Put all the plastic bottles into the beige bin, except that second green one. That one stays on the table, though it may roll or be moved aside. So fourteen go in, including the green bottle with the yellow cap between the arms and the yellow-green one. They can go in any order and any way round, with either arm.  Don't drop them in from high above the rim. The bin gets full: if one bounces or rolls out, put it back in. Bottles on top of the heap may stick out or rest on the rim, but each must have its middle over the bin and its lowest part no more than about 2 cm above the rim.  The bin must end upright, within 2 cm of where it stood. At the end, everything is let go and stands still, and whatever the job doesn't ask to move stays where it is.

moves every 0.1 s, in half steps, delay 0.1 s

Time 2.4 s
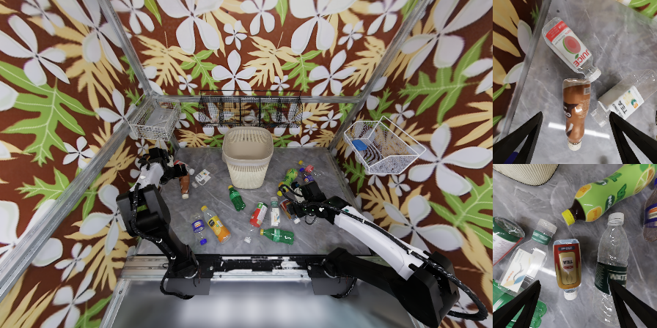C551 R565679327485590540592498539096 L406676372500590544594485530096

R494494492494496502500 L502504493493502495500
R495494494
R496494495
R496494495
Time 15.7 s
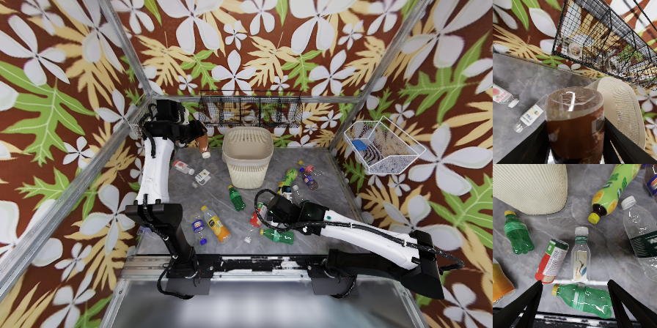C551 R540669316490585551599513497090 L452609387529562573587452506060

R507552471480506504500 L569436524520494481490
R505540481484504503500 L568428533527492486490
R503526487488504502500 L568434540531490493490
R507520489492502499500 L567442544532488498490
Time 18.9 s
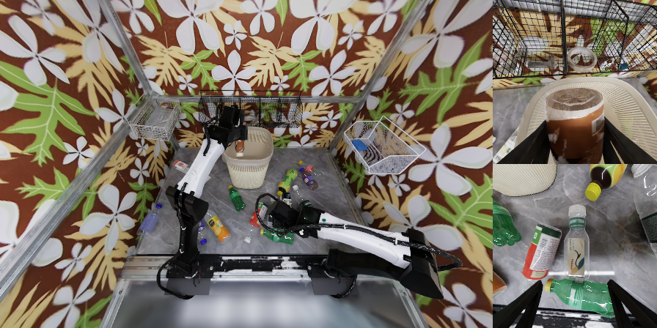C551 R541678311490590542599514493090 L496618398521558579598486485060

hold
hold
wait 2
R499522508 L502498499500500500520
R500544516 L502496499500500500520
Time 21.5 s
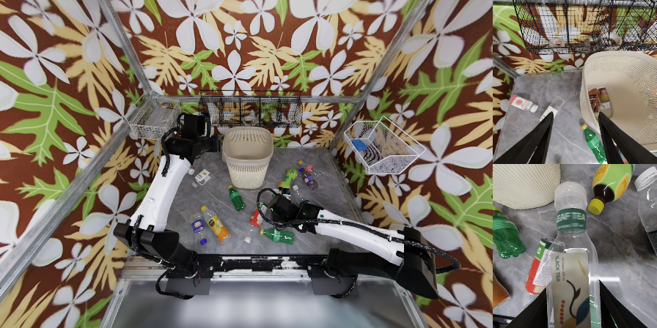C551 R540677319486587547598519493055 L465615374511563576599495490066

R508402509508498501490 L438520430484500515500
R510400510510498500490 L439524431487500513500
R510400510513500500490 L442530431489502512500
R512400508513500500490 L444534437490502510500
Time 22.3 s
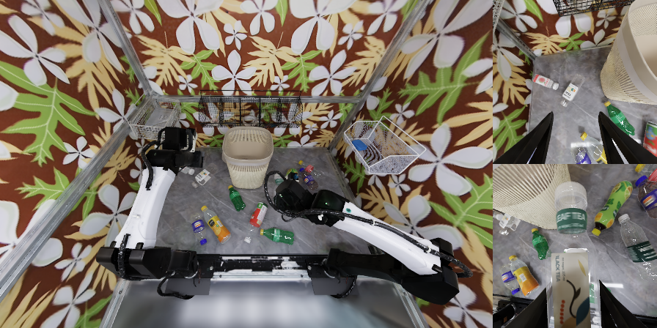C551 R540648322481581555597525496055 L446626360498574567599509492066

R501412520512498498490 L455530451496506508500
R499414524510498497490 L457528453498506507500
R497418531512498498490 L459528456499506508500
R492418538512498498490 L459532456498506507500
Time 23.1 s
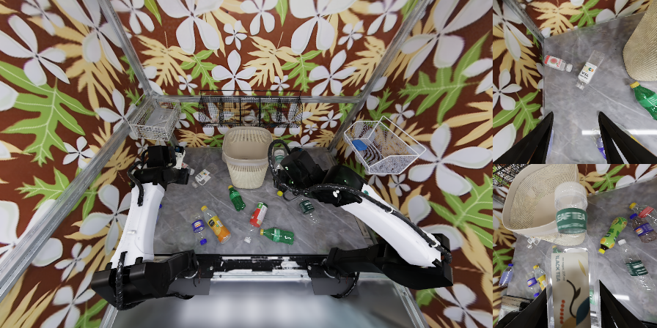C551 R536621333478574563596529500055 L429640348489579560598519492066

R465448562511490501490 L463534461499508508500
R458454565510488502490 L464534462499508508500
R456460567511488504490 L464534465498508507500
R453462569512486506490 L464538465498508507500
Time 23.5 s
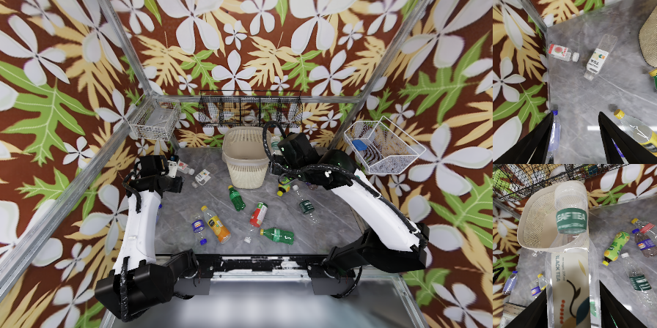C551 R532614344477570567596529502055 L421647342485581557597524491066

R451464570513486507490 L464538465498508507500
R447462574516486510490 L467538465498508507500
R444464577520486512490 L467536465501508507500
R442468578520486512490 L468536467501508507500
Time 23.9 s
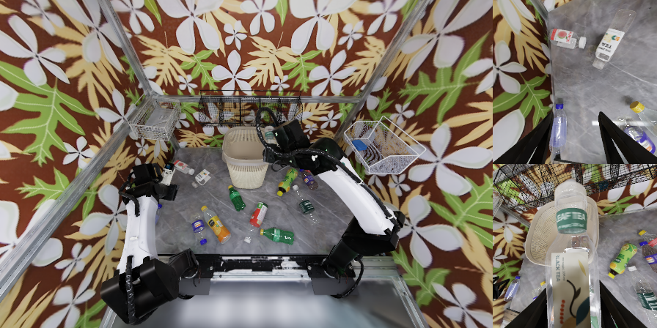C551 R526611355473567569595530507055 L413655337481583553595528490066

R439476580522488511490 L466538468501508507500
R436478583523488512490 L466538471499508508500
R435494579520490509490 L466540471499508508500
R436504573519490508490 L466540471499508508500
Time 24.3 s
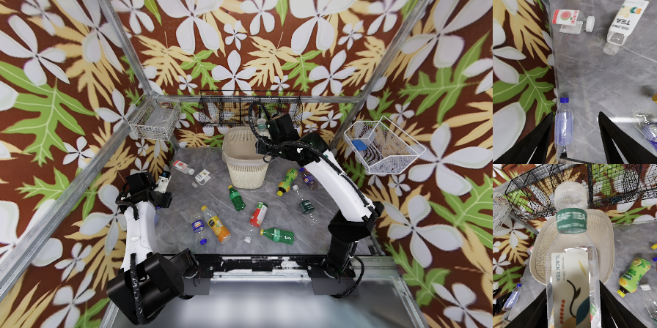C551 R519611367470562573594532512055 L405663331477584550594532489066

R438510563518492506490 L470540476499508508500
R445512553515492506490 L475536482499508506500
R451508545515494506490 L481532487499508506500
R463500530512496506490 L491522492501508502500
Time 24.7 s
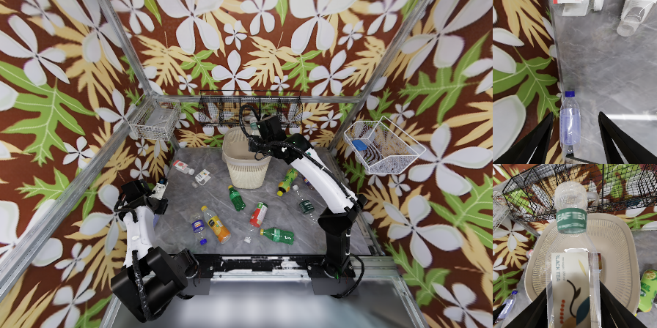C551 R512617375468559574594531515055 L399669327473584548592537487066

R466502525509496505490 L495520494500506500500
R469508522507498502490 L497520497500506500500
R469512522506498501490 L499524496500504500500
R472512523506498501490 L501526492499502498500
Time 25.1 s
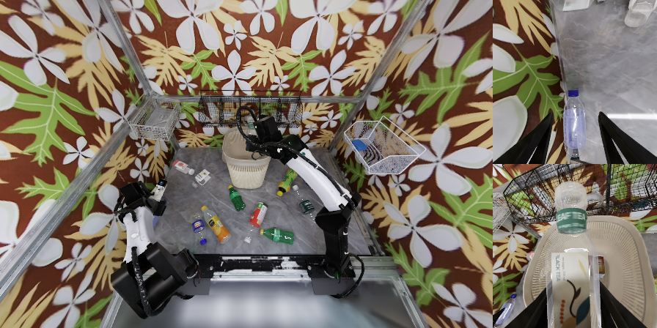C551 R509619378468558575594531516055 L396672327471583548590540484066

R477502519508498501490 L498520491497500500500
R478490518511498504490 L497518493
R478490518511498504490 L495520491497500500500
R477498516510498502490 L498522488
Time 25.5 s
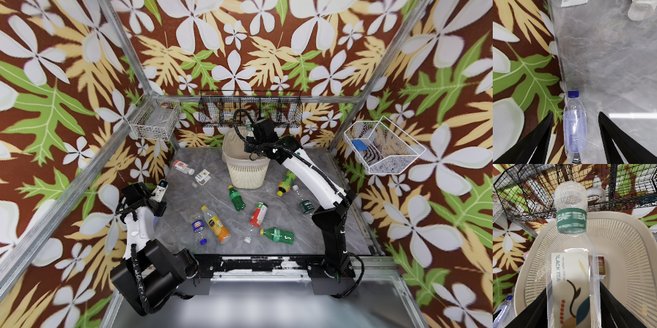C551 R508622380469558575594530516055 L395674327470583547589542483066

R479502515507500502490 L500518487
R479504512 L504512489
R480504511 L505510491
R481496508 L505510491
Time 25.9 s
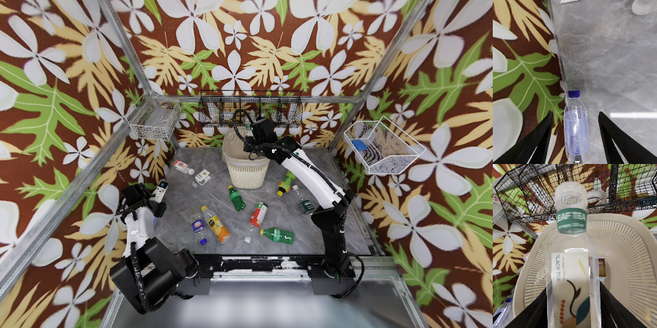C551 R508623381469558576594529516055 L394675327470583547589542482066

R482492507505498503490 L507510489
R484490505505498503490 L507508489
R485488504505498503490 L506504495
R488488502505498503490 L506500498
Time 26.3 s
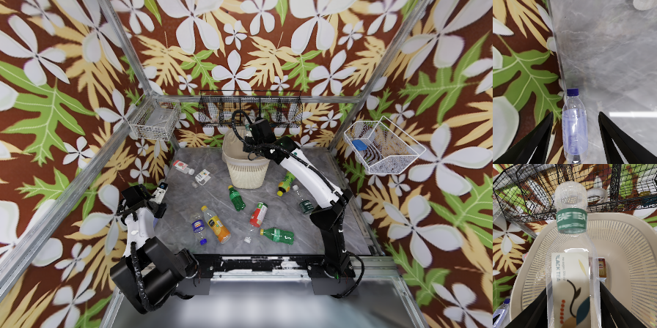C551 R507623382469558576594529516055 L394677326470584546589541483066

R493488501 L506498501
R497494500 L507498499
L504498499
L504498499
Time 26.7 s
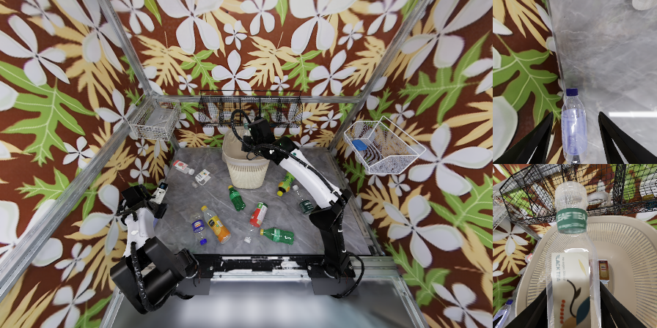C551 R505622382468555577594530518055 L395677326471584546590541483066

hold
hold
hold
hold
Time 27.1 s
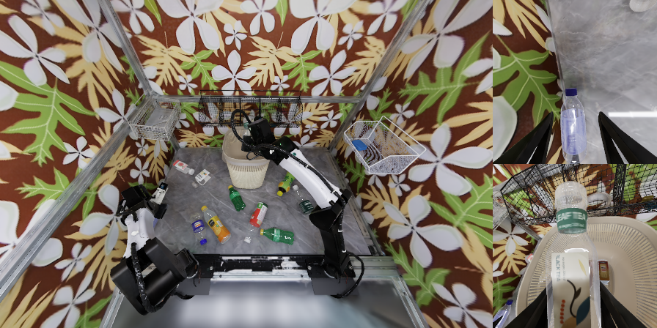C551 R505622382468555577594530518055 L395676326471584546590541482066

R502500499499500498520 L486512509498496501500
R502498499499500498520 L475524517498492501500
R502494499500500500518 L465544526498488501500
R502494499 L454558529500486503500
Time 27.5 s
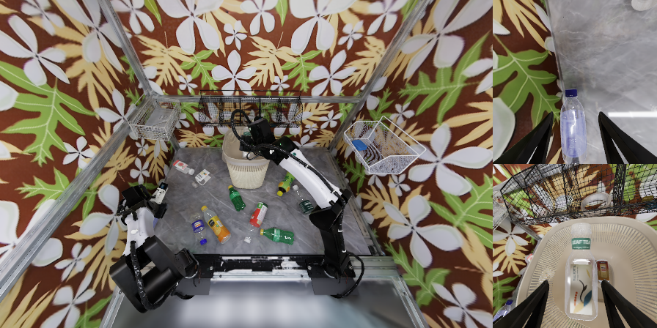C551 R505622382468555577594530518073 L394678326472584545590540483066

R507488492502498499500 L451562529501488504500
R511476486 L451560529503490507500
R523466474510494500500 L454550529505494509493
R537456463517492502500 L456544525505494509493
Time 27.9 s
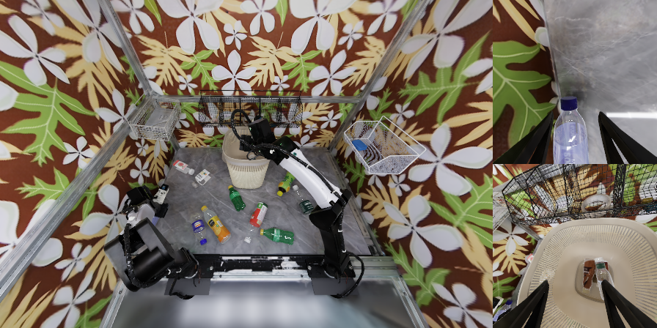C551 R505621382468555577594529519073 L390689330472586543591538484064

R547448454524490504500 L461532519505494509484
R547426459534488511500 L467524516503494507487
R546430468536486512500 L475514510502496506460
R544444472533484509500 L481508508502496506460
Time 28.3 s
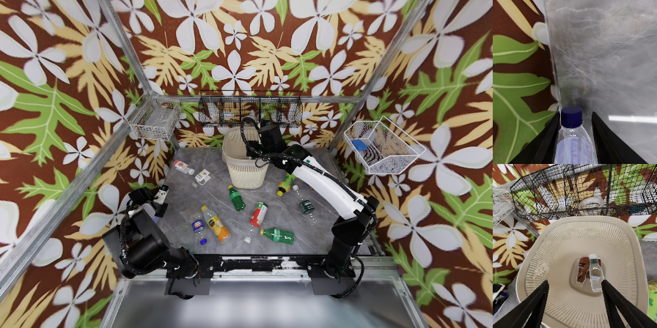C551 R513619373465550579593526525073 L387694332471585544591539486039

R544454475526484507500 L485504504501496504470
R548462477521484504500 L488508502500496503472
R550466475512486498507 L493494501498496501472
R551474471503488495507 L497480500498496501472
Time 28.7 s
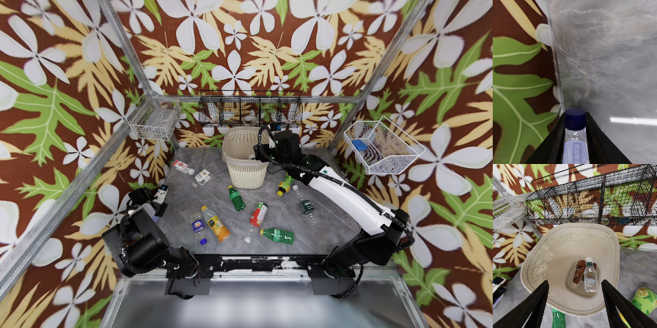C551 R521615369461541582592523533074 L386694333469584545591540486029

R552488468492490491508 L508456501
R556512465483492485505 L515432503503496500490
R558534463476492483507 L522410511506496501490
R558542463475494482505 L529402517509498498490
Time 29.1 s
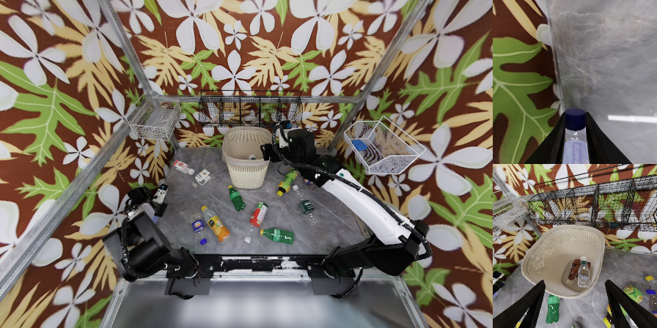C551 R529611365460542582592519535084 L387690332470584544591539487029

R555546460475494485507 L539410520506498495490
R553550460476494486500 L545418518505496491490
R551556461478494489506 L549420519504496489490
R549556463481494490500 L548420518506496488490
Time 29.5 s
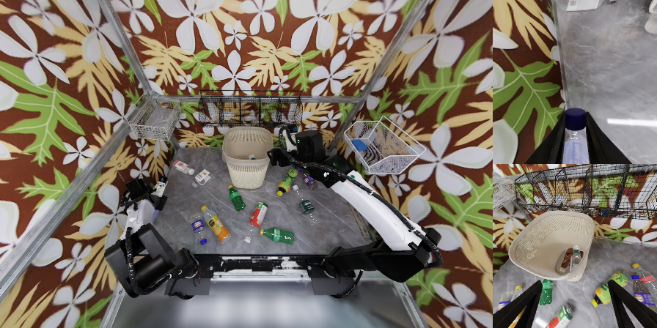C551 R537617361463552577593515534092 L393676336472583549591539487029

R548554464482494491500 L548418518507496489490
R545550463484494493500 L549418519508496488490
R543548465485494494500 L550416521508496488490
R543550465484496493500 L552416522508496488490
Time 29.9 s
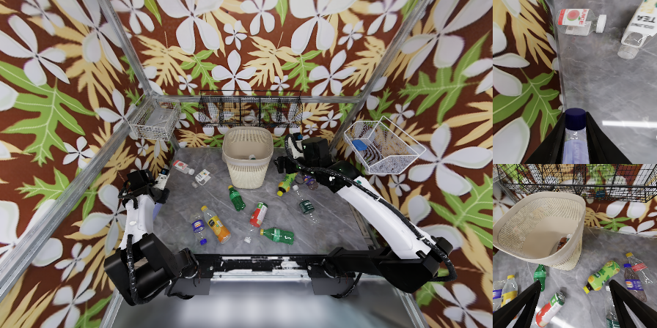C551 R545625357466559573594512533095 L400665340476582552593535488029

R542550466484496493500 L552416522510496487490
R542550466484496493500 L553418521510496487490
R542552463484496493500 L553418521510494487490
R542552463483496495500 L554416523511496486490
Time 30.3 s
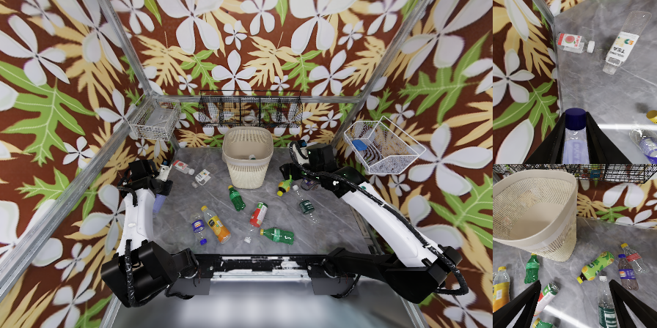C551 R552632353470565570594510532095 L408653344480581555595530489029

R541550464483496495500 L554418523511494486490
R541552464483496495500 L553420524511494486490
R538552464482496494500 L554424526510496484490
R537554463482496494500 L551428528510496484490
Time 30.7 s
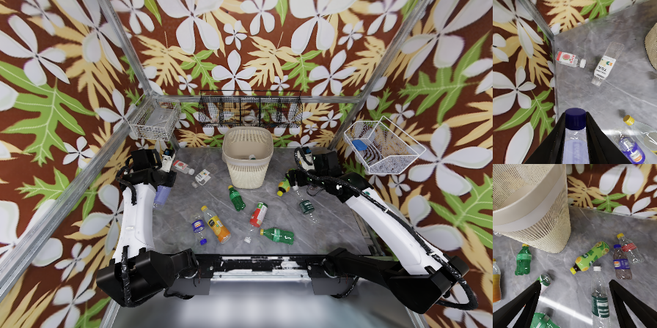C551 R559639349473570566595507531095 L417640348485578561596526491029

R537554463482496494500 L551432531509494482490
R538554461483496495500 L554434531509496482490
R538554461482498497500 L555434533510496481490
R537552463482498497500 L552434532512496483490
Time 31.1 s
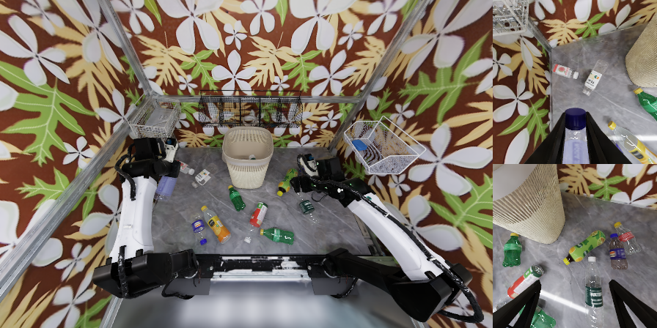C551 R566647345477575562595505530095 L425629353491575565598519492029

R534552462482498497500 L553434534512494483490
R535554461482496497500 L555432536512496483490
R534556459482496497500 L553432537512494483490
R534554459482496497500 L550432537512494483490
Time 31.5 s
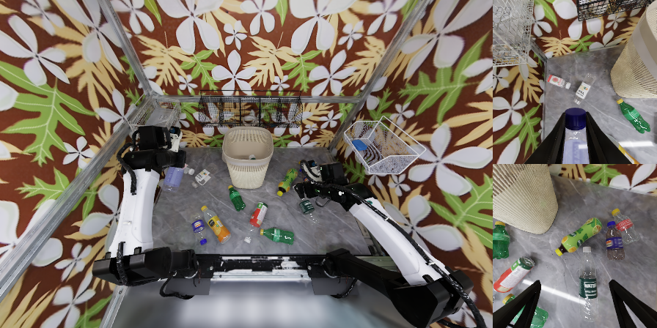C551 R572655341480579558596503529095 L434619359497571570599512492029

R533554461482496497500 L550436537512494483490
R533554461483498498500 L549436538512494483490
R533554461482498499500 L549438538513494481490
R531554462482498499500 L550436539515492483490
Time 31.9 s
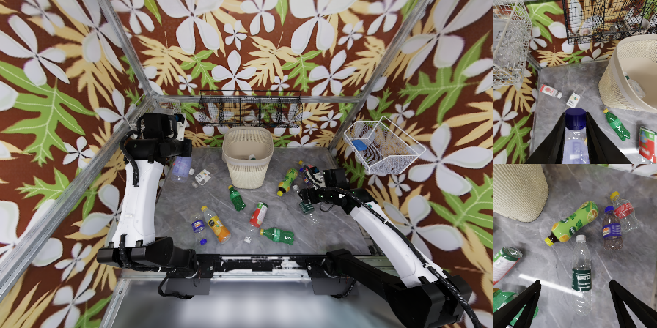C551 R579663337484584553596500528095 L443608364504566575600504492029

R528554465480498498500 L551438541516492482490
R525558464480498498500 L552438542517492483490
R520558468479498496500 L549438545519492482490
R518560475478500495500 L551440547520492481490
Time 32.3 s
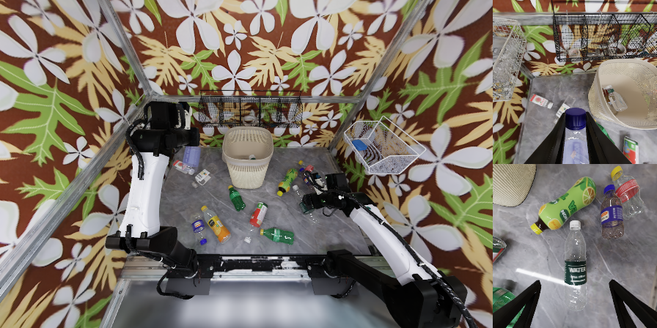C551 R584671333488588547596499527095 L453599370510559580599495491029

R509542485483498498500 L550440549523492481490
R506528488487500500500 L551438554528490480490
R504512489491502502500 L553432560532490479490
R502508490494502502500 L554428564535490479490
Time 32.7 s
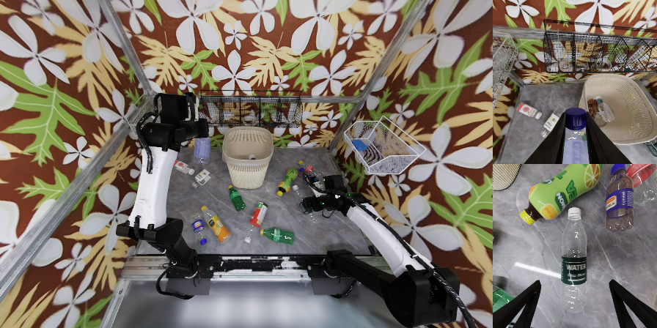C551 R585676332489590541596498529095 L462592376515552584599487491029

R502508490494502502500 L556430566538490480490
R502508490494502502500 L557432567539488481490
R502508490494502502500 L560442567537488483490
R502508490494502502500 L562450570536488484490
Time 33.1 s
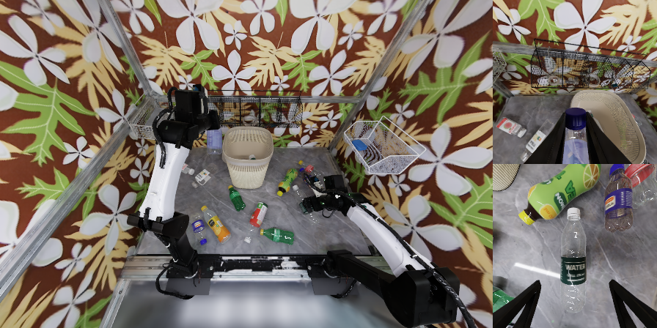C551 R585676332489590541596498528095 L472587384518540590597480490029

R500508490494500502500 L561468569531488488490
R498506491 L559480566526490491490
R496504495 L552500558520490496490
R497502497 L548516553514490501490
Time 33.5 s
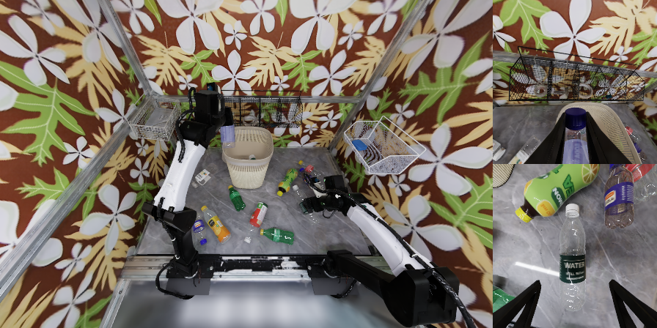C551 R586677331490591539596499527095 L483587393518531593597478489029

L542532546506492508490
L540550543499492511490
L533566538493494516490
L529570533491496520490
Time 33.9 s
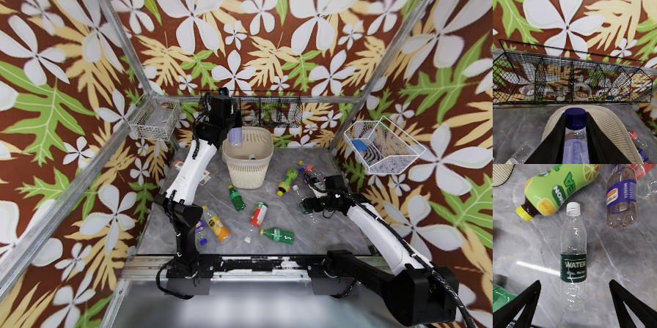C551 R586677331489592539596500528095 L491595399516533593598481490029

L522564524489498522490
L517558517489498522490
L514552514491500520490
L509530511497498515490
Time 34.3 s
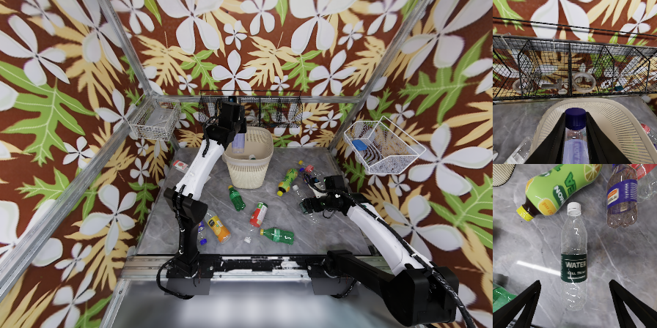C551 R586677331489592539596500528095 L494607402514542590599489490029

L506522508499498514490
L505522506497498513490
L506528508496498514490
L505532509494500512490
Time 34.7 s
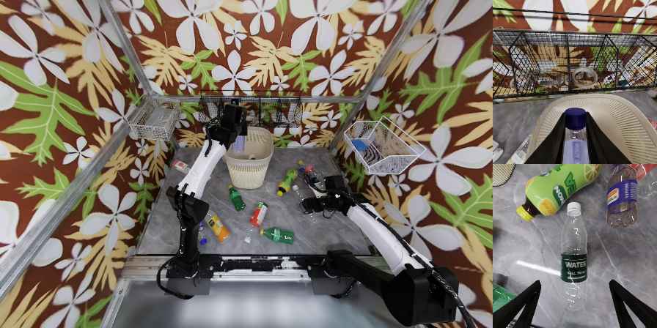C551 R586677331489592539596500528095 L495610402513545588599493489029

L506530511494500512490
L506526508496500511490
L506524508498498510490
L506520508499500511490
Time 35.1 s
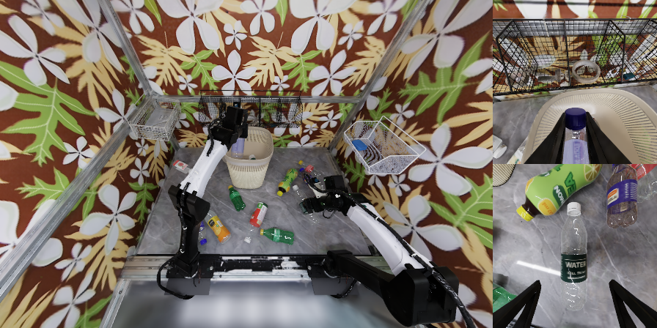C551 R586677331489592539596500528095 L495615402512549586599497488029

L506516508499498508490
L506516508499498508490
L506514508501498507490
L505508509502498506490
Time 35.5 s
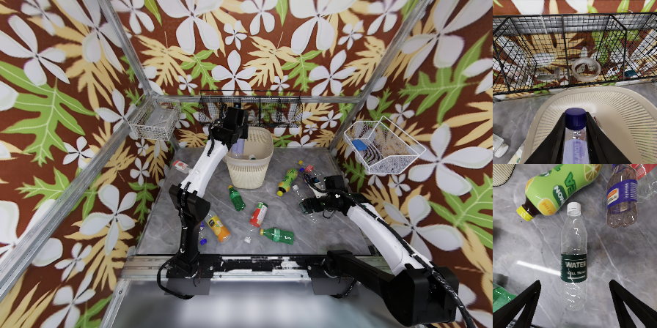C551 R586677331489592539596500528095 L496616402512550586599498487029

L505504509502498506490
L503504507504496505490
L503502507
L502498506
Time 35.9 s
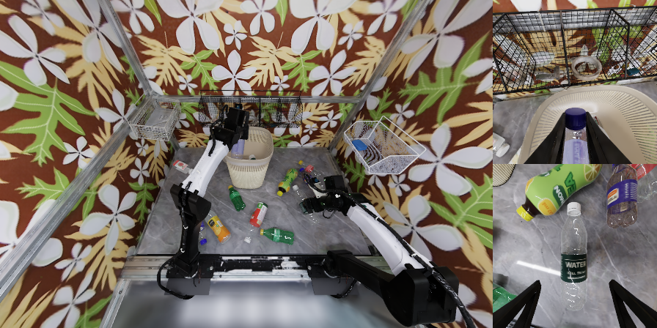C551 R586677331489592539596500528095 L496617403511551585599500488029

L501496504
L499498506
hold
hold
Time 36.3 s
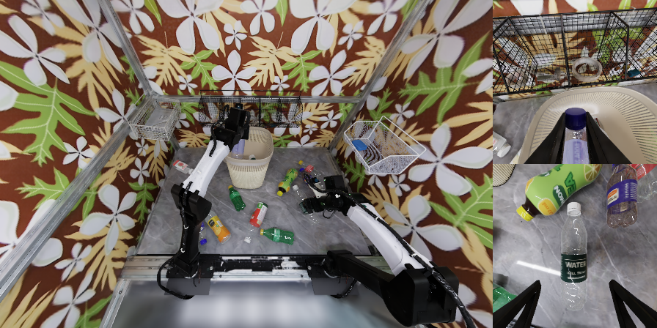C551 R586677331489592539596500528095 L496617403509549586599501489029

hold
hold
hold
R497522505 L500502500497502500520
R492546509 L500500500497502500520
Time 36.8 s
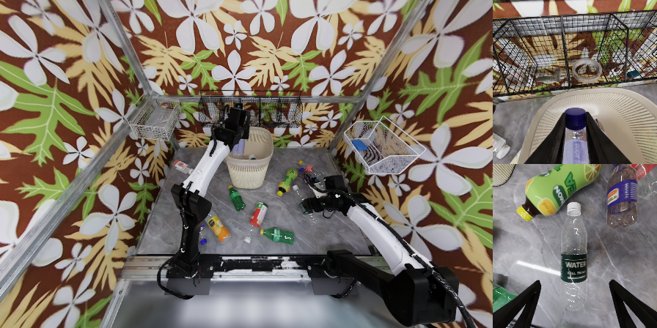C551 R586677331489591539596500528095 L496617403509549587599501489030

R491570515 L500498500497502500518
R490580523 L499492496
R491574530504502499495 L492478483502500499500
R489564534507502499495 L484468474503500497500
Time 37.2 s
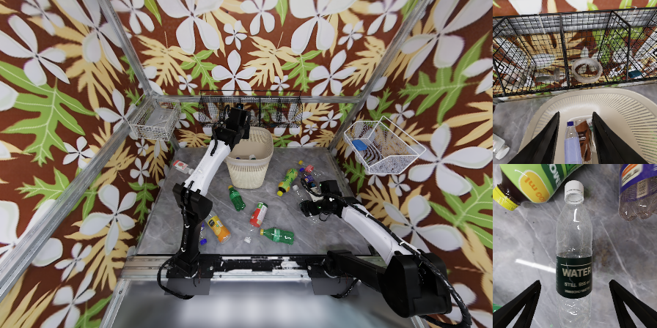C551 R586689330489593535596501528094 L497617404509549586599501489048

R491544536510502500484 L467468462509498495500
R492532532510502500487 L450454451518494491500
R495514525510502500460 L436436446526492484500
R494504518507502499460 L428416455535488479500
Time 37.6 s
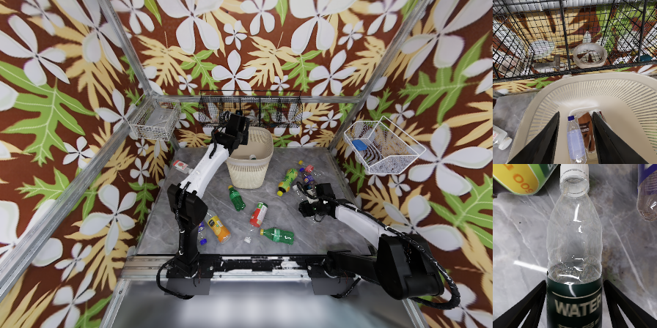C551 R585697333488592536596501528071 L494624399508553584599503489048

R494500512504500499460 L421420469534484478500
R496502508502500499460 L423438475525484480500
R497488505502500499460 L424450479513482481500
R497474503502502499460 L424458479503480482500
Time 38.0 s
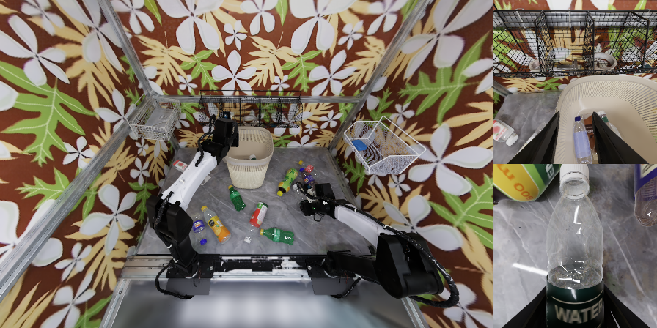C551 R585697334488592539596500528058 L483619395505544589600497496048

R492448506 L421464479492476483510
R488424510504502502490 L420470475482476484510
R481404521508504504490 L419474473476474486511
R477404516508506504490 L420496477469474487506
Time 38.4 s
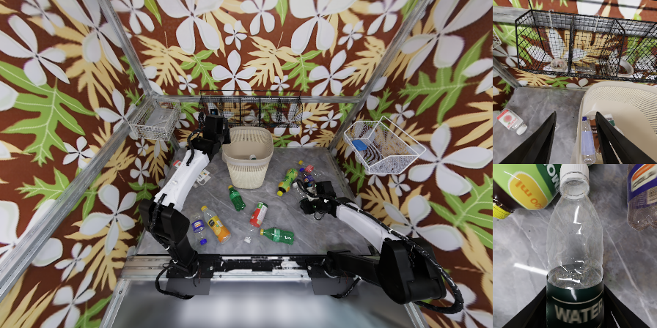C551 R583691335488591540596501528058 L471615394497546589599491507059

R473410514505506503490 L427538480460476489509
R472414513503508503490 L430564477456476490506
R473412517504510505490 L435572473457480491508
R473412517505510506490 L440564471461480490505
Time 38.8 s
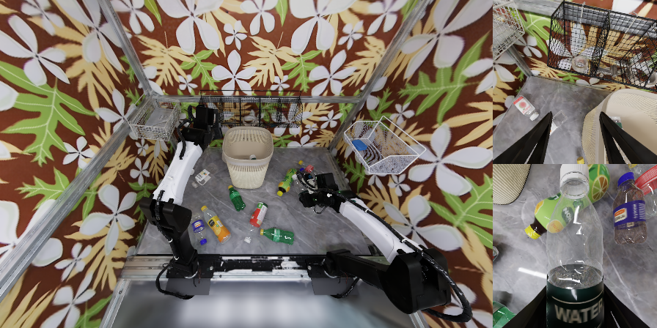C551 R579677339486588544596502527058 L459616395488558581597489522070

R471414518505510506490 L445556473468482490500
R470416520505510506490 L449554475471482490500
R469416522505510506490 L453558477472482491500
R469420522505510506490 L455560480474482493500
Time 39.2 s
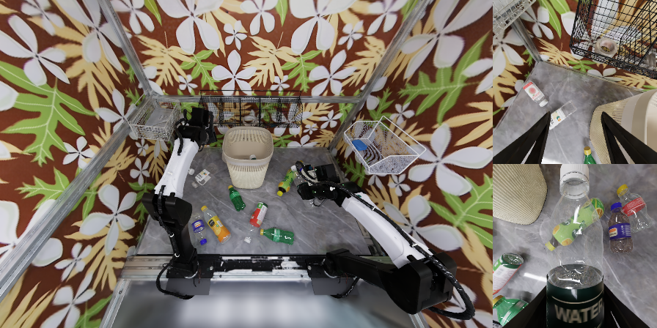C551 R573664343484586549597504525058 L450626393482570569594492533073

R470420524505510506490 L461562483475482492500
R468420524506510508490 L461560483477480493500
R467420526508512507490 L462562485477480493500
R466420528508512507490 L462566485478480495500
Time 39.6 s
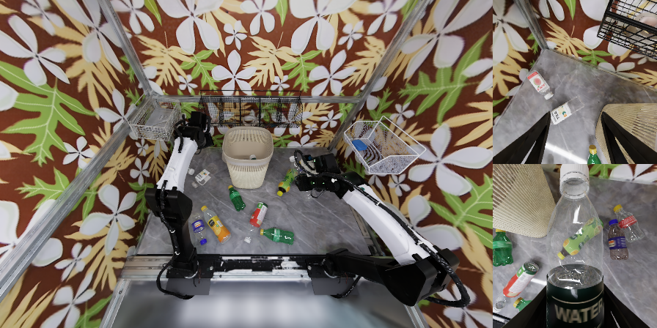C551 R568651347482583553597507522058 L444636393478577559591494541073

R466420531509512508490 L463566483479478496500
R467420532509512508490 L465566482480478498500
R466422531509512511490 L465574482479476499500
R464422532509510511490 L465580482479476499500
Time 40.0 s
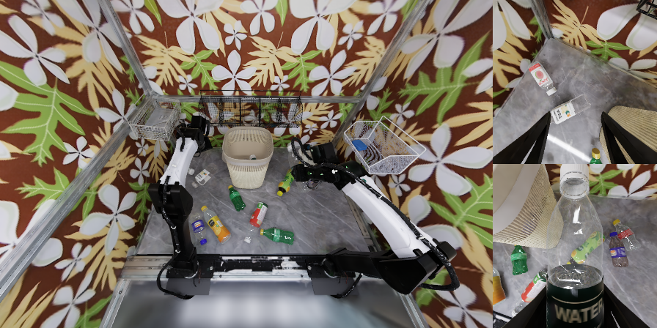C551 R561639352480579558597511520058 L440645394475582551587497548073

R462424533512510511490 L462582482479474499500
R461424534512510511490 L462578482480472501500
R461426534512510511490 L459572484483470501500
R459424538513512513490 L459570484486468501500
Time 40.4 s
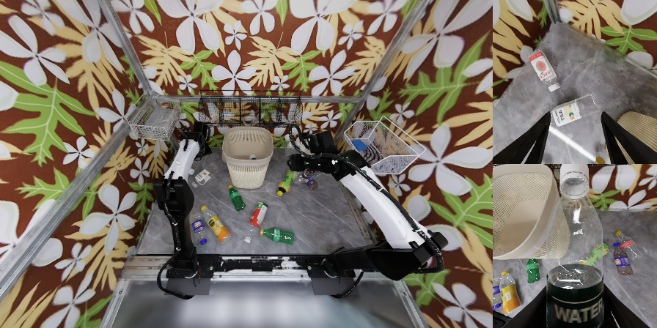C551 R555627358476574563597516518058 L436657394471586541582501557073

R459426538513512513490 L452568482486466499500
R457426540514512514490 L445564483487462497500
R456428541516512513490 L436556485489458496500
R457430542517512515490 L433548485491454495500
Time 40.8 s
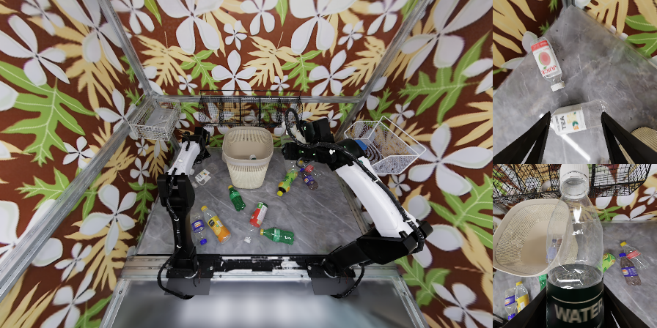C551 R547616364474568569596521516058 L430668394467589532574504567073

R456432544518512516490 L437534486494452492500
R454434545521512516490 L443524484497450490500
R451434547524512520490 L459518482497454490500
R446432551526510520490 L471518477495460491500
